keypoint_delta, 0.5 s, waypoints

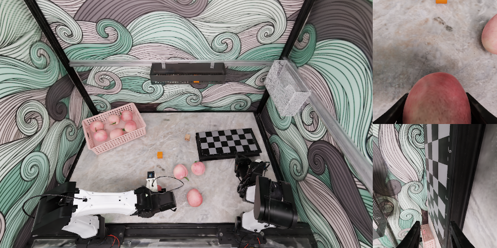R 268 819 463, -9 32 94, 3 95 -32, 37. L -148 835 283, -5 81 58, 100 -1 10, 67. Camera 902, 0 76 65, 100 0 0

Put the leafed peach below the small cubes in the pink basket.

R500500500500505498500496501 L430443587488501501499497501
